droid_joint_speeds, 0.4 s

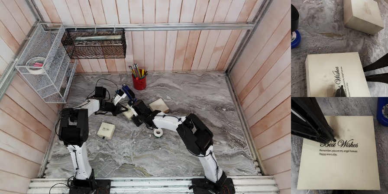R joints 46 124 82 -8 3 3, 383 84 26, 47 43 -77, 67 -74 0, 9. L joints -3 119 75 -26 53 32, 419 143 50, 16 -80 -58, -77 -47 44, 0. Camera -105 7 968, 56 1 -83, -1 -100 -2

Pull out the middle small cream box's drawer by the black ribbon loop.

[0.00, -0.19, -0.30, 0.09, 0.00, 0.01, 0.94, 0.00, 0.00, 0.00, 0.00, 0.00, 0.00, 1.00]
